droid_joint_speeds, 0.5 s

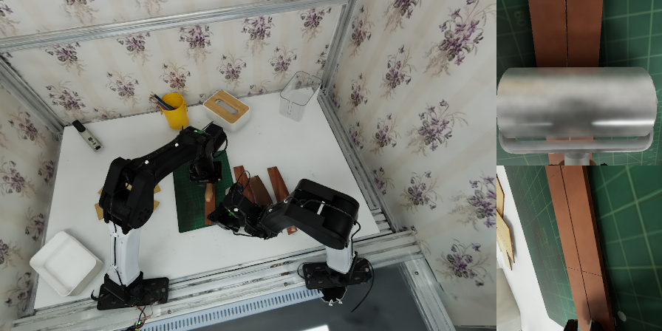R joints 55 110 38 33 -12 82, 213 71 21, 27 75 -61, -20 -57 -80, 7. L joints -34 124 96 -65 3 -34, 325 72 48, -7 -1 -100, 0 -100 1, 22. Camera -96 -36 877, 50 -3 -86, -9 -100 -1

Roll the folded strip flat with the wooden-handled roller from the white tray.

[0.00, -0.01, 0.01, -0.01, 0.00, 0.00, 0.92, 0.06, 0.23, 0.36, -0.18, 0.00, 0.08, 1.00]
